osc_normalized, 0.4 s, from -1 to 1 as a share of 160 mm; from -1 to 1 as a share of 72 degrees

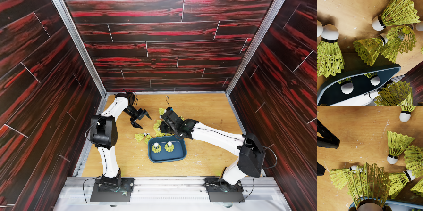R 285 34 181, 49 44 -75, 16 -90 -41, 25. L 337 146 146, -18 -62 -77, 57 -70 43, 78. Camera -118 45 884, 63 2 -77, 0 -100 -2

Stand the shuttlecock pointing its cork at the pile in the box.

[-0.421, 0.063, 0.070, -0.260, 0.142, 0.175, 0.57, -0.177, 0.354, -0.059, 0.079, -0.298, -0.271, -0.75]
